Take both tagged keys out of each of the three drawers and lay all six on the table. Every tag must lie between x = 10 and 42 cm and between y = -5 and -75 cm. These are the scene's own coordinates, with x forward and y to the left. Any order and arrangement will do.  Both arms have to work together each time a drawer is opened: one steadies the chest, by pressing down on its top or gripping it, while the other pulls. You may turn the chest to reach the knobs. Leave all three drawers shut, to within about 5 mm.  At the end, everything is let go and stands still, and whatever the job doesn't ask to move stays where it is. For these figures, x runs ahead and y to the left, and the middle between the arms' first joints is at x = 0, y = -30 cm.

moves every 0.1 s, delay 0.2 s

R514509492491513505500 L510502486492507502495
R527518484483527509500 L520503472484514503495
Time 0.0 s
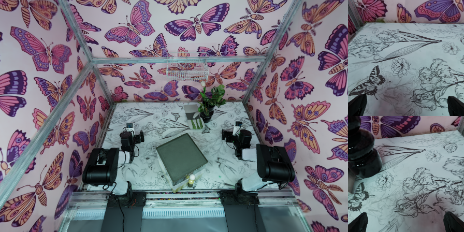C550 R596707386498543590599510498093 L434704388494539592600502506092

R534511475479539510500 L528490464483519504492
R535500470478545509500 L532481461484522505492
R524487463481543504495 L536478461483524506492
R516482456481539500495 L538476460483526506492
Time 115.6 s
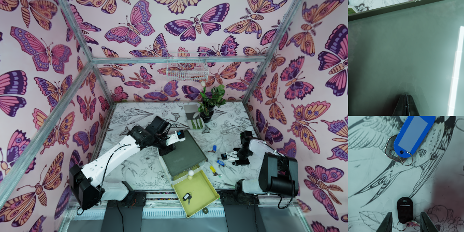C550 R599723336496600500498500600035 L502672337557581512521499402000

L499503500
L500504500
L500504500
L500504501
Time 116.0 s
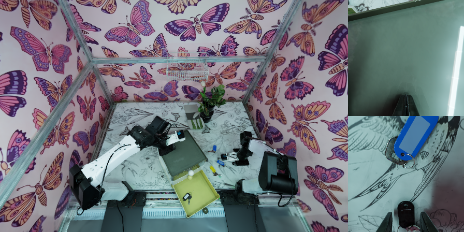C550 R598723336496600500498500600035 L502672337557581512521499402000

L499504501
L499504501
L499503500
R493487490497492496500 L500504500
R485475482493484491500 L500504500
R468466476494473487505 L500504500
R458462475497467484505 L499504501
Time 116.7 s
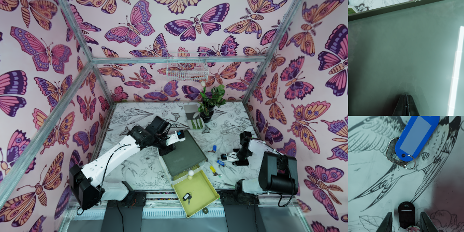C550 R594721334499600497488503599036 L502672337557581512521499402000

R455462468500468485508 L499504501
R457462462502472486506 L499504501
R462460457505479490507 L500504500
R464459455506484494505 L500504500
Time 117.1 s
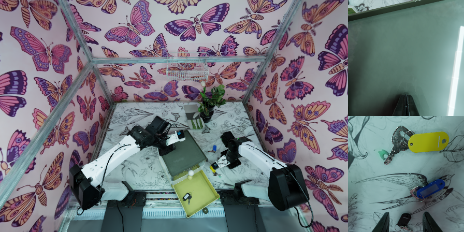C550 R575710325509600501448504585045 L502672337557581512521499402000

R465462451506490499508 L500504500
R464465450505495503505 L500504500
R458474448502502508508 L499504500
R450482449498508512505 L499504501
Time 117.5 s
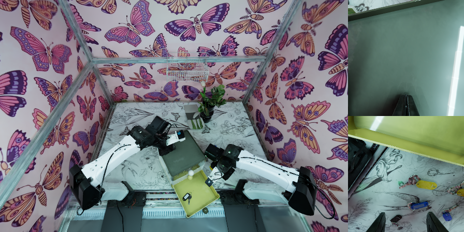C550 R561701311508599508431500572053 L502672337557581512521499402000

R442496451494514512500 L499504501
R433507454491518513500 L500504500
R429520460490518512500 L500504500
R428527464491517512500 L500504500
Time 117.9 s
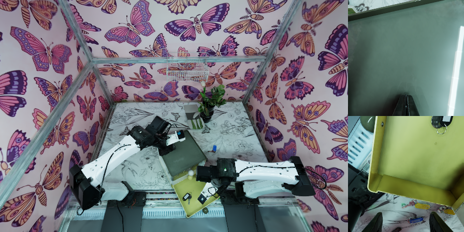C550 R544701293502600503434499575058 L502672337557581512521499402000

R443529475494512509500 L499504501
R457528483496506506500 L499504501
R471514491498503506500 L499504501
R480504495499501506500 L500504500
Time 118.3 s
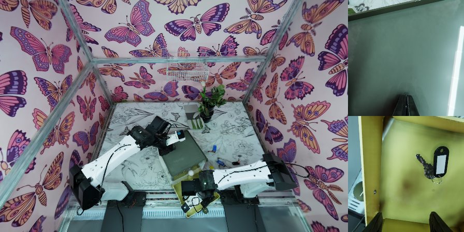C550 R532712286502600498442503582058 L502672337557581512521499402000

R486497496500500506500 L500504500
R489496497500500505500 L500504500
R491496497500499504500 L499504501
R492496497500499504500 L499504500
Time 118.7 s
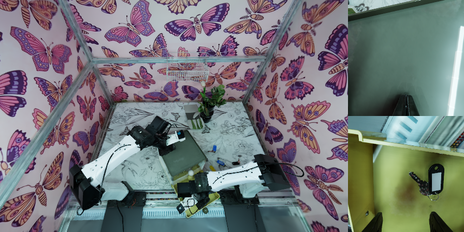C550 R529714286500600497444503583058 L502672337557581512521499402000

R493496498500499503500 L500504500
R494496499 L500504500
R495496500 L500504501
R496497500 L499504501
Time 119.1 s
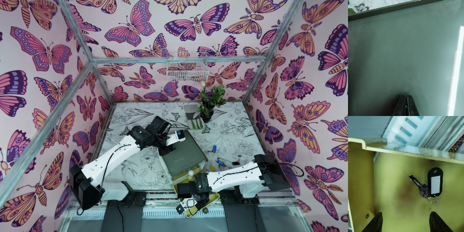C550 R528714285498600497443502582058 L502672337557581512521499402000

R498498500 L499504500
L499503500
L500504500
R490500499500499501506 L500504500
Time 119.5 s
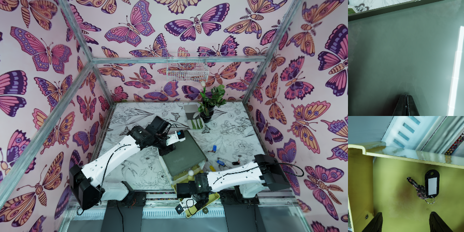C550 R527713285497600497443501582059 L502672337557581512521499402000

R481501497500498502506 L500504501
R476506499500497501510 L499504501
R478513503500497500507 L499504501
R485518507500498499510 L499503500
R489520510500499500507 L500504500
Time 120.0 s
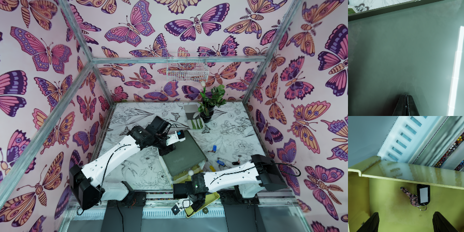C550 R520714285495600497442500581071 L502672337557581512521499402000

R492520510500499500505 L500504500
R495521508 L500504500
R503523505500499498500 L499504501
R511525504500500496500 L499504501
